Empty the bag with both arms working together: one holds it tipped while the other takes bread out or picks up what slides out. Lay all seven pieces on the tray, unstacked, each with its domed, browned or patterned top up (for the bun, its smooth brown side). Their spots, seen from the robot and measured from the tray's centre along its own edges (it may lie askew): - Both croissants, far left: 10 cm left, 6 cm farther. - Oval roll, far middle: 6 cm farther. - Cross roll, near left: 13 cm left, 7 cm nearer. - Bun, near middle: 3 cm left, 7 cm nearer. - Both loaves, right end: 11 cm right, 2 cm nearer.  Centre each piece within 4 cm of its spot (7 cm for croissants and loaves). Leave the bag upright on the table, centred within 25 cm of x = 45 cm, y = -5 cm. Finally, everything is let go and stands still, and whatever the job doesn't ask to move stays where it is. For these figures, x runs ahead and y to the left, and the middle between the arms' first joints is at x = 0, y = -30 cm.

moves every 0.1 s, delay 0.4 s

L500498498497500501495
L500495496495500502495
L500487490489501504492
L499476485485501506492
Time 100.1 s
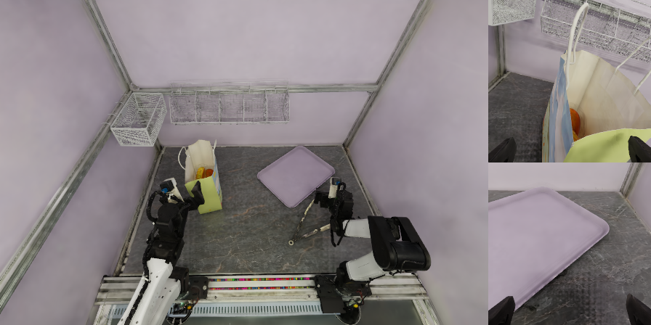C551 R602709377511542590599492492096 L446663355497514599596474506096

L500473481480501508492
L500481477475501509492
L499495478470501510492
L497503478467501511492
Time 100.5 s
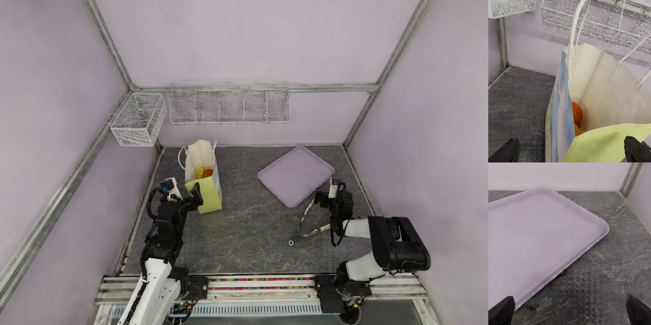C551 R602709377511542590599492492096 L446659353497521598597476508086

L495508494468501511492
L494509508470501511492
L493514521476501509492
L494515523482501507492
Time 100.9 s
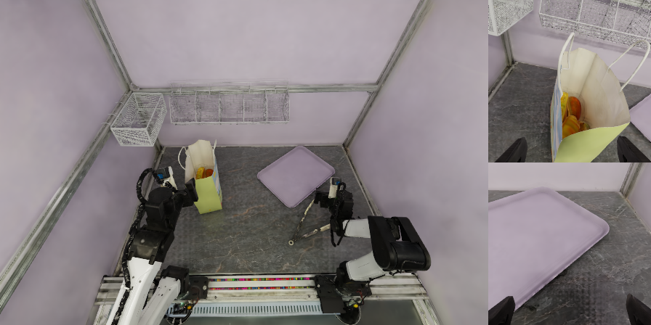C551 R602709377511542590599492492096 L447648348497540592598484510075

L495510519488501505492
L497501515493502503492
L497493514497501502492
L497495512498501502492
